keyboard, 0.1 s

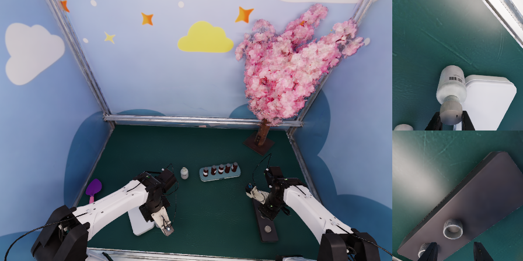R 296 793 269, 1 100 2, 71 -2 71, 38. L -161 778 251, -5 100 -4, -79 -6 -61, 22. Camera 860, 0 73 68, 100 0 0

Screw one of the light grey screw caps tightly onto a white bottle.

R> a1 f4 L> a1 r1 s1 z20
